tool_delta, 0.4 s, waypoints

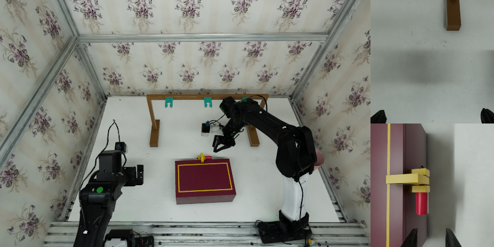R 131 770 462, -47 85 -23, -2 25 97, 29. L -222 711 327, -1 78 63, 100 0 2, 96. Camera 891, 0 79 61, 100 0 0

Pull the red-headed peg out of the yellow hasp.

R503489500505501500498 L500500500
